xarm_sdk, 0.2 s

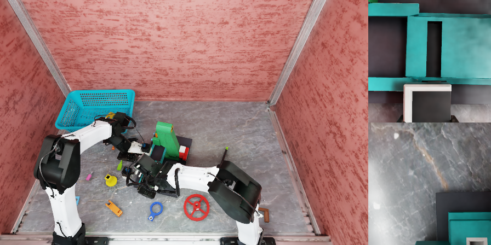R 208 96 53, 13 50 -86, 97 -25 0, 22. L 344 130 48, -10 -47 -88, -97 23 -2, 33. Camera -123 -66 882, 63 -1 -78, 0 -100 1
right.set_servo_cartesian([208.2, 95.7, 52.7, -179.8, -30.9, 75.2])
right.set_gripper_position(195)
left.set_servo_cartesian([343.8, 129.8, 47.7, -178.9, -28.6, -103.7])
left.set_gripper_position(294)

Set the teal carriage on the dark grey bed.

right.set_servo_cartesian([205.8, 94.0, 50.7, -179.0, -30.4, 75.7])
right.set_gripper_position(149)
left.set_servo_cartesian([344.5, 128.2, 44.9, -179.0, -28.5, -104.0])
left.set_gripper_position(248)
